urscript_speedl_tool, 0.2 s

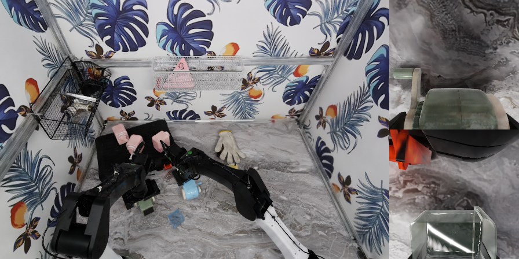R -51 857 480, -13 96 25, 83 -3 56, 54. L -214 835 368, -5 100 7, 87 0 50, 90. Camera 872, 0 74 67, 100 0 0

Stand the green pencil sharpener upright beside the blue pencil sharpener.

speedl(in_tool([0.000, 0.000, 0.000, 0.00, 0.00, 0.00]), a=5) # right
rq_move(220) # right
speedl(in_tool([0.000, 0.001, 0.004, 0.01, -0.01, 0.00]), a=5) # left
rq_move(7) # left
